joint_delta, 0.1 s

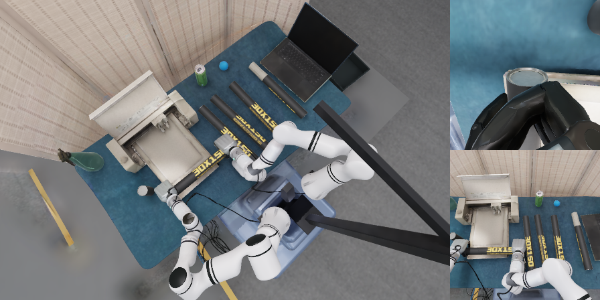R joints 102 -113 26 -75 33 82 -51, 372 58 67, -12 46 -88, 99 -3 -15, 48, tips -27 92 121, -37 132 138, -36 83 85, -46 84 66, -63 80 59. L joints -19 -71 -37 -102 5 38 90, 375 369 72, -21 -14 -97, 98 0 -21, 47, tips 7 91 121, 21 131 144, 23 80 81, 36 84 68, 53 80 60. Camera 188 199 1258, 15 -13 -98, -65 -76 0

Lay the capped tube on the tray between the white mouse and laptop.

R497502499496495495503476t500499501i500500500m500500500 L499499498495495492496477t500500501i500499500
